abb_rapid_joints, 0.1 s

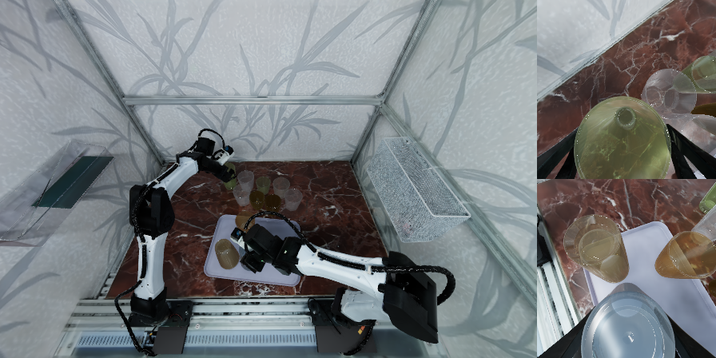R joints 61 80 47 -19 0 -1, 175 10 120, 29 54 -79, 88 -48 0, 69. L joints -12 133 118 -42 15 24, 559 143 121, 45 -37 -81, -64 -76 -1, 95. Camera -48 -59 799, 64 0 -77, 0 -100 0
T_ROB_R: MoveAbsJ [61.4,80.0,47.3,-19.2,0.5,-0.7], vmax, fine, tool0;
T_ROB_R: g_MoveTo 69.0;
T_ROB_L: MoveAbsJ [-11.5,132.8,117.9,-41.5,15.2,23.9], vmax, fine, tool0;
T_ROB_L: g_MoveTo 95.0;

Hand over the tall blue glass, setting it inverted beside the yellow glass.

T_ROB_R: MoveAbsJ [61.4,80.2,46.1,-19.1,0.4,-0.6], vmax, fine, tool0;
T_ROB_R: g_MoveTo 52.4;
T_ROB_L: MoveAbsJ [-11.4,133.7,118.4,-40.6,15.2,23.3], vmax, fine, tool0;
